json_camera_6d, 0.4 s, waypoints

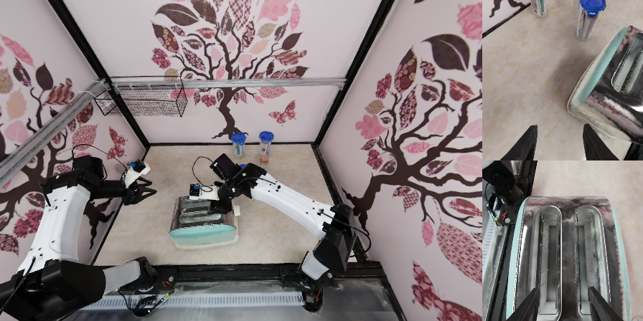R -114 168 602, -61 56 55, -10 -75 65, 49. L -346 104 625, 56 10 82, 63 58 -51, 47. Camera 796, -1 -64 -77
{"right": {"position": [-0.114, 0.168, 0.602], "rotation": [-0.783, -0.344, -0.519, -0.103, -0.751, 0.653], "gripper": 0.049}, "left": {"position": [-0.346, 0.104, 0.625], "rotation": [0.529, -0.807, -0.264, 0.634, 0.582, -0.509], "gripper": 0.047}}

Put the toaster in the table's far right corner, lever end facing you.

{"right": {"position": [-0.146, 0.186, 0.629], "rotation": [-0.777, -0.351, -0.523, -0.087, -0.762, 0.641], "gripper": 0.048}, "left": {"position": [-0.346, 0.104, 0.625], "rotation": [0.527, -0.807, -0.266, 0.633, 0.582, -0.510], "gripper": 0.047}}
